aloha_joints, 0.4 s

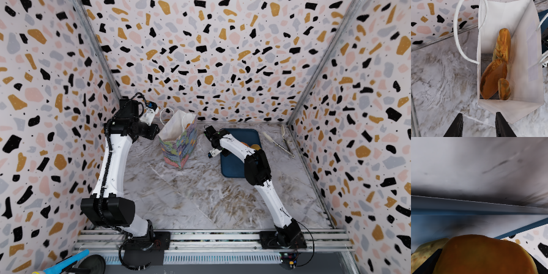R joints 34 149 132 -63 39 -86, 501 -95 43, 47 -44 -77, 84 49 22, 75. L joints 2 88 101 -63 14 20, 392 280 318, 64 -23 -73, -38 -93 -4, 34. Camera -133 64 896, 64 -2 -77, -1 -100 2
[0.041, 1.539, 1.771, -1.094, 0.253, 0.350, 0.34, 0.592, 2.594, 2.299, -1.100, 0.675, -1.497, 0.76]

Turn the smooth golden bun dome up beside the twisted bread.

[0.041, 1.539, 1.771, -1.094, 0.253, 0.350, 0.35, 0.592, 2.598, 2.303, -1.136, 0.681, -1.499, 0.69]
